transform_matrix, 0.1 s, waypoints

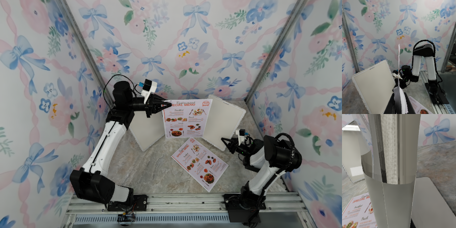R 325 -258 94, 65 75 -10, 66 -63 -42, 13. L 294 79 454, -1 -100 0, -100 1 2, 8. Camera -116 64 885, 64 1 -77, -1 -100 -2
right matrix: 0.372 0.659 0.654 0.325 -0.208 -0.627 0.750 -0.258 0.904 -0.416 -0.096 0.094; gripper: 0.013
left matrix: 0.021 -1.000 -0.012 0.294 -0.003 0.011 -1.000 0.079 1.000 0.021 -0.002 0.454; gripper: 0.008

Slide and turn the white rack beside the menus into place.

right matrix: 0.338 0.681 0.649 0.321 -0.191 -0.626 0.756 -0.256 0.921 -0.380 -0.082 0.096; gripper: 0.000
left matrix: 0.024 -1.000 -0.012 0.294 -0.003 0.012 -1.000 0.079 1.000 0.024 -0.003 0.453; gripper: 0.000
